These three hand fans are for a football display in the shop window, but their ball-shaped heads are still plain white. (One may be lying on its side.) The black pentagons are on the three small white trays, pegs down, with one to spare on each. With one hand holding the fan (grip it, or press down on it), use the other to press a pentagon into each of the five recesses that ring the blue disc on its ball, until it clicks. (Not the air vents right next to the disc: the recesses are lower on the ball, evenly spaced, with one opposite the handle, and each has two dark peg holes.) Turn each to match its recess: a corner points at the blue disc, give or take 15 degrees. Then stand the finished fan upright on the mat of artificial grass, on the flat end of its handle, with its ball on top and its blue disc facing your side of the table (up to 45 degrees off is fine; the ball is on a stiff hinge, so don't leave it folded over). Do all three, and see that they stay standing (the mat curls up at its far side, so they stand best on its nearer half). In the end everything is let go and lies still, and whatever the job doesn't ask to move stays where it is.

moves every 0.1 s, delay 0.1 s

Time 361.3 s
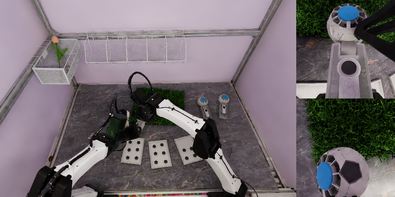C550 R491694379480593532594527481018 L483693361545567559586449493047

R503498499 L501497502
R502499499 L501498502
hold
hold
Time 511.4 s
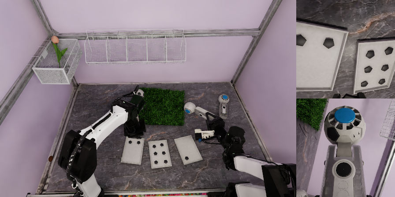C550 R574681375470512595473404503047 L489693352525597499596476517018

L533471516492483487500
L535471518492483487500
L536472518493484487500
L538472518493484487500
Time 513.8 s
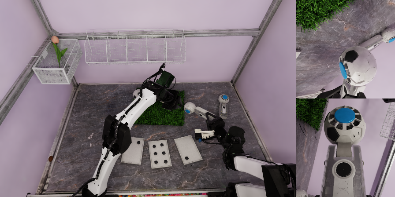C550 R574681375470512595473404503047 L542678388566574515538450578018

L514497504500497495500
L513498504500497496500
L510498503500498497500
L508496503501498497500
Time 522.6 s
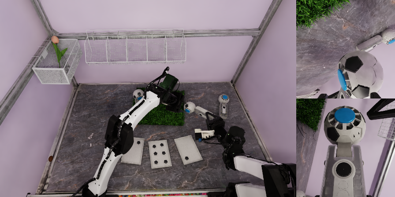C550 R574681375469510594473404502047 L544678388567572516534451580044

R502504500 L471466489500501504500
R502504500 L469473483499502506500
R501504500 L468477478499502507500
R501504500 L465479474499502508500
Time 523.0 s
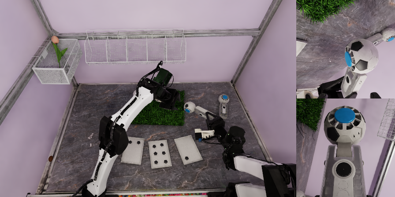C550 R574681375469510594473404502047 L535670383564576513538454581044

R501504500 L462488473499502509500
R501503500 L460498475499502510500
R500502500 L459507477498501510500
L472507488500501508500
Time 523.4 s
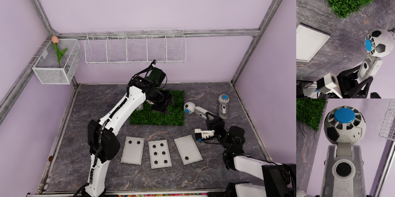C550 R574681375469512594473404503047 L523667372558581508544461581044

R499502500499501501490 L473509490501501507489
R497502500 L471512489501501508489
R496503501498502502490 L464516484500501509493
R496503500498501502490 L474508493502500507500
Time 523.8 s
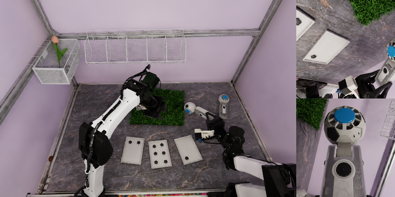C550 R574681375470512595473404504047 L516670366553585504547467582033

R495504501497503504490 L475511494503501507500
R494506502497504505490 L474517493502501507500
R491506502496504506490 L467525488500501509500
R495506503497504505490 L476516496502501507500
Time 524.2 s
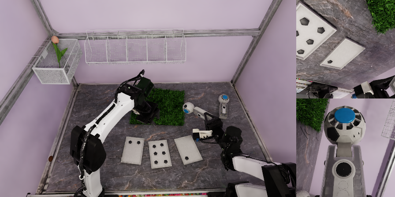C550 R572682375472513595475403506047 L507675360547588501550472582033

R495507502496505506490 L478516498503501507500
R494509502495507507490 L477521498503502507500
R490510501495507507490 L470530493501501509500
R494509501496506506490 L477521499502501507500
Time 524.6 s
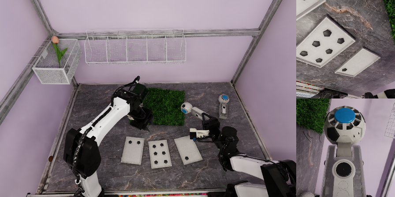C550 R569683375474515596479403509047 L499681355541591498553478582033

R496510501496507506490 L480522503503501507500
R496509500496508507490 L481526504503502507500
R491510499496508507490 L476535501502502509500
R495507500497507506490 L482526504502501507500
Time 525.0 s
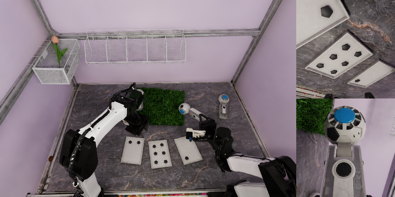C550 R566686375478517596483402514047 L493690352535593495556484581033

R496507500497508506490 L485527509503501507500
R496506499497509507490 L488531513504502508500
R492508498497509507490 L486539512502502509500
R495508498497507506490 L488535511501501508500
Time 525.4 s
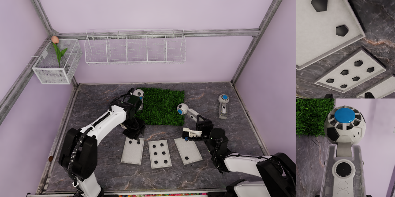C550 R562687374483519597489402517047 L488699351529595494559487580033

R497509497497509506490 L492534513500501508500
R497508495498509506490 L495531513500501507500
R494508494498508506490 L497531513500501507500
R496508495498508505490 L497529511500501506500
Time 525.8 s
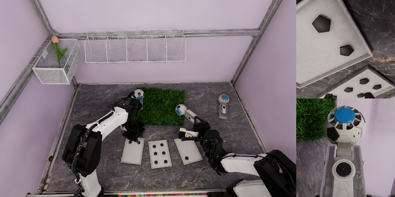C550 R559688372487520597493402519047 L487705353525596493560490580033

R499506497499508505490 L497526509500501506500
R500505498499507504490 L497523508500500505500
R500505498499506504490 L497521507500500505500
R500505498499505503490 L497521506500500505500
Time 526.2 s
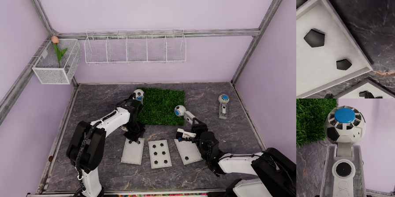C550 R558689371492520598497402520047 L486710354524597493560491579033

R499506497499505503490 L497521506499500506500
R498507497498504503490 L496522506499500506500
R499506498498503502490 L496519505499500505500
R500505499499503502490 L497514504500500504500
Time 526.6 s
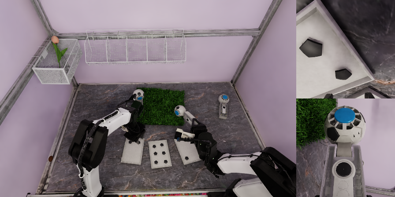C550 R557689370494520598500402520047 L486713355522597492560493579033

R501505500499502501490 L497512504500500504500
R501506499 L497512503499500504500
R501506499 L497512503499500504500
R500505499 L497512503499500504500
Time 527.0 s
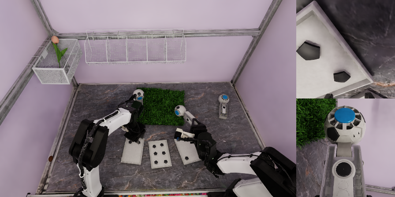C550 R557690370495521598500402521047 L486714355522597492560493579033

R500504499 L497510503500500504500
R500502499 L499505503
L500501502
hold
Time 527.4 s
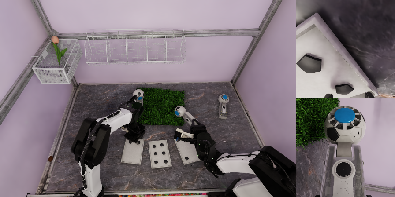C550 R557691370496522598501402522047 L485716356518598492561495579033

hold
hold
hold
hold
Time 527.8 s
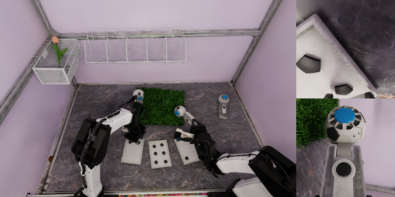C550 R557690370496521598501402521047 L485716356518598492561495579033

hold
hold
R501502500
R501502500
R501502500
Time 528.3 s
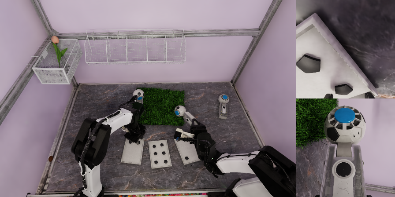C550 R557690370496521598502402521047 L485716356518598492561495579033

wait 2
L499504499498500500500
L498508497497500501500
L498512496496500501500
L497513495495500502500
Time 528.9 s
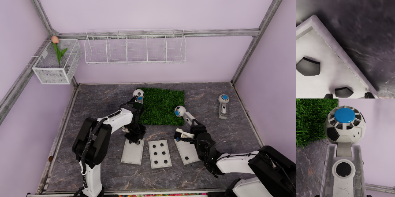C550 R557691370496521598502402521047 L485718355517598490561497579033

L497512495495500502500
L497513494495500502500
L497513494496500501500
L497513495496500501500
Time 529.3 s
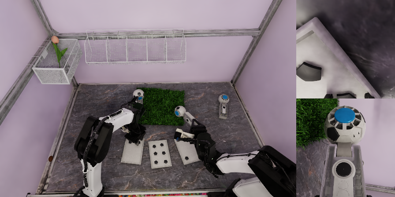C550 R557691370496521598501402521047 L485719355516598488561499579032

L497512495497500501492
L497510495497500501492
L497510495498500501492
L497509495
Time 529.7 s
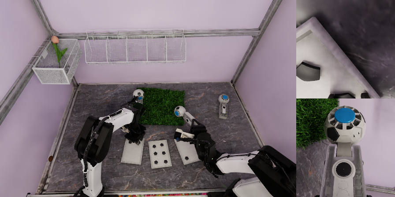C550 R557691370495521598501402521047 L485719355516598488561499579024

L497509496498500501494
L497508495
L497508495498500501492
L496508495498500501494
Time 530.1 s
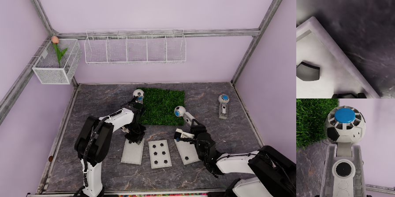C550 R557691370495521598501402521047 L485719355516598488561499579018

L497509495498500501495
L497508495498500501495
L497508495498500501495
L496503497498500501505
L496498498
L496487498499500501500
L498477497501500501500
L507459499506500500500
L516442503512499500500
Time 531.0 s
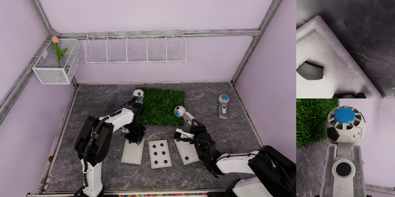C550 R557691370495521598501402521047 L485718355515598487561501579018

L531429508519499498500
L540426510521498498500
L543433511521497499500
L543441512520495500500
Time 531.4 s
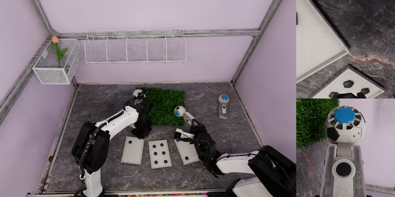C550 R557691370495521598501402521047 L497703357517599503563487577018

L544446513520494500500
L545450515520494500500
L541460516518494500500
L535469516516494501500
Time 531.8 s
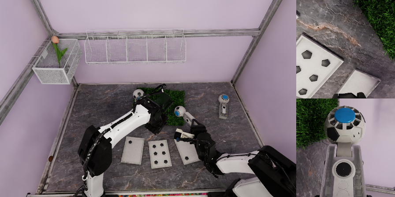C550 R557691370495521598501402521047 L515688361519595523562470573018

L528473515514494501500
L529473517515494501500
L531473518515495500500
L533473518516496500500
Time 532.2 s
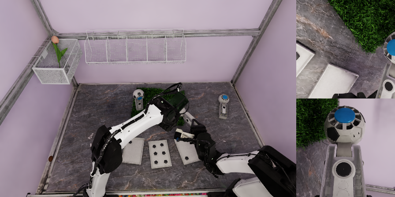C550 R557691370495521598501402521047 L528682365518592536560461570018

L532480521516496500500
L530485524516496500500
L527489525515496500500
L517488520512497500500
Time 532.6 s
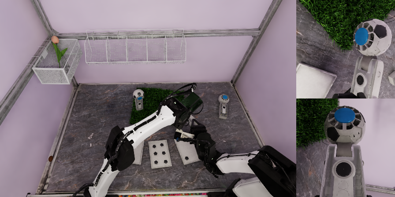C550 R557691370495521598501402521047 L541682371516586549559452565018

L509491520510497499500
L504493519509498498500
L504494520508498498500
L503498519507499498500
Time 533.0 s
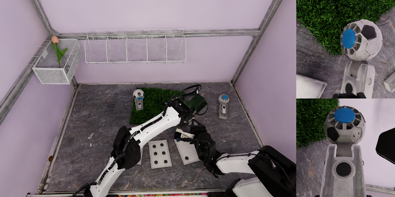C550 R557691370495521598501402521047 L544683374515583554558449563018

L502501517506499499500
L500498517506500499500
L500496517506499499500
L499497516506500500500
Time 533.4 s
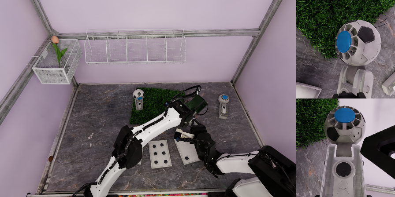C550 R557691370495521598501402521047 L545686377516582555558447562018

L499498515506500500500
L499498514505500500500
L499495512505500500500
L498493511505499500500
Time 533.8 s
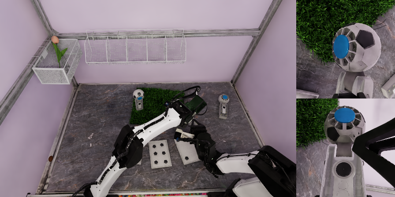C550 R557691370495521598501402521047 L546688379515581556558446561018

L497491510504500500500
L497491509504500500500
L497492508503500500500
L497492508503500500500
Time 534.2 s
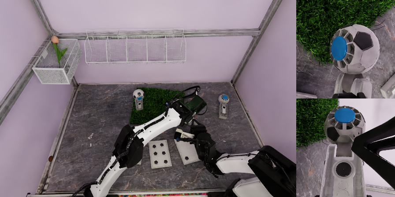C550 R557691370495521598501402521047 L546688379516580557558445561018

L497492507503500500500
L498493505
L500493502
L501494500
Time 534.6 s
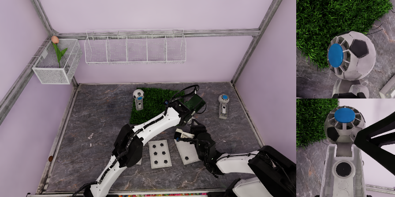C550 R557691370495521598501402521047 L545687381515579559558445560018

L501495499
L501495499
L501495499
L501495499
L501495499
L500495500
L500495500
L500495500
L500495500
L500496500
L501498502
L501500504
L502502505
L502504507
L501508509
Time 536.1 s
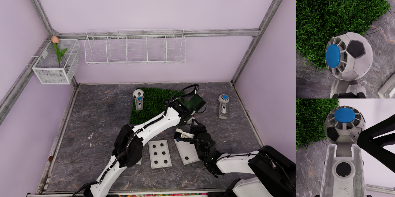C550 R557691370495521598501402521047 L545687382515579559558444559018

L500509508
L500511506
L501512503
L502512501
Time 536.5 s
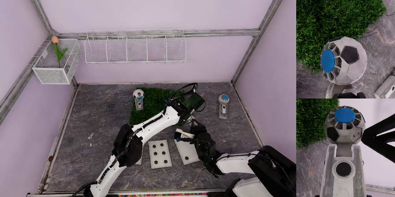C550 R557691370495521598501402521047 L545686384516578561557443559018

L502512501
L501512501
L501512501
L501512501
L501512500
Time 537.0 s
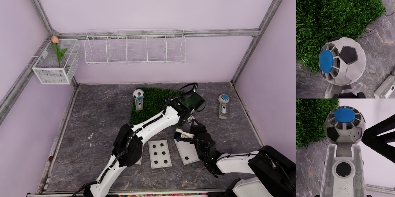C550 R557691370495521598501402521047 L545686384516578561557442559018

L501510499
L501505499
hold
hold
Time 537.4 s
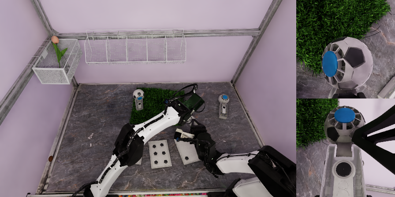C550 R557691370495521598501402521047 L545689384516579560558444559018

hold
L499501501
L499503502
L499503503
L499504503
L498506504
L499506504
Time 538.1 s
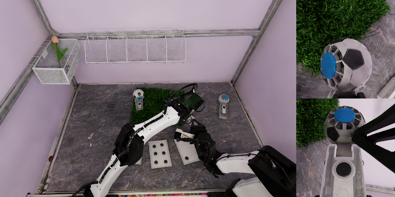C550 R557691370495521598501402521047 L545689385516579560558444559018

L499508505
L499509507
L499510508
L498511511
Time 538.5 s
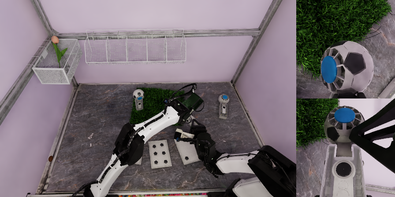C550 R557691370496521598501402521047 L545690385516579559558444559018

L497510510
R499498500 L497509509
R499497500 L497505507
R499497500 L496505507
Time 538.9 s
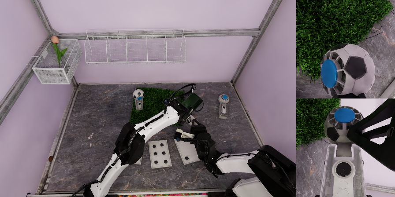C550 R558691370496522597501402522047 L546692386517579559558444559018

R499497500 L496504507
R499497500 L498502503
R499497500 L499499498
R499497500 L500497498
R499497500 L500496497
R499497500 L500496497
R499497500 L500496497
R499497500 L500496497
R499498500 L500496497
R499497500 L500496497
R499498500 L500496497
R499498500 L500496498
L499498499
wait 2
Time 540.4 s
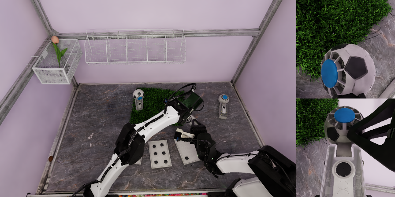C550 R557691370496521598501402521047 L545691386516579559557444560018

hold
hold
L500499499500500500527
L500499498500501500527
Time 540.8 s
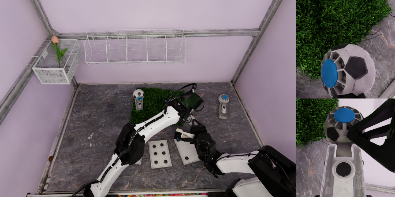C550 R557691370496521598501402521047 L545691386515579560557444560022

L499494494500501500517
R502502500 L498489490
R502503500 L497486488
R502503500 L497483486
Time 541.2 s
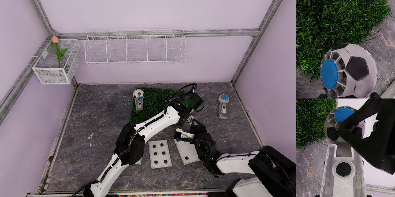C550 R557690370495520598502402520047 L545691386514579560558444560044

R502503500 L496479486
R502503500 L495474486
R501503500 L494468485
R501503500 L493464483501503498500
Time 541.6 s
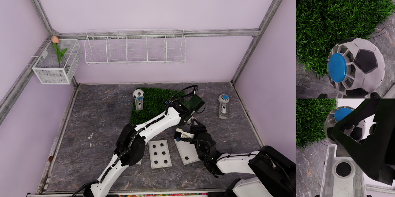C550 R557690370495520598502402520047 L545691383513580559559446560044

R501503500 L493462481501504498500
R501503500 L492462480500506498500
R500503499 L490464483500507498500
R500502500 L488466484500509499500
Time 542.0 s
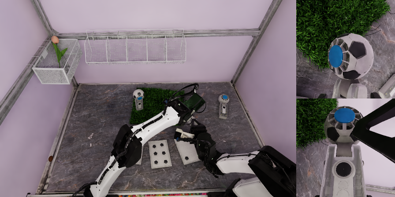C550 R557690370495521598501402521047 L543684380515579559559445559044

R496499499500500508490 L486467485499511499500
R492497499501500516490 L486467486498513499500
R488494498501499523490 L486467486498515498500
R485492498502498527490 L484468488498515498500
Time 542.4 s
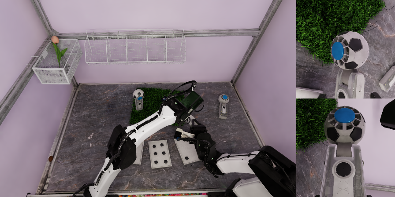C550 R556691370495521598509403521047 L541679377518580558564446554044

R484490498503497529490 L483469487498515499500
R484488498503497530490 L485468486499515498500
R484489497503497531490 L485470484499516498500
R484491496502496531490 L484471484498516498500
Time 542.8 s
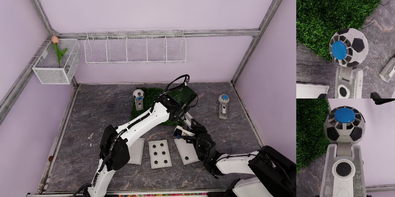C550 R553688369489518598533408521047 L536673376524581554570447548044

R484492496501496530490 L484470485499516498500
R485492495501496530490 L484471484499515498500
R485491495500495530490 L484472482499516498530
R485491494500495530490 L485473481498516498530
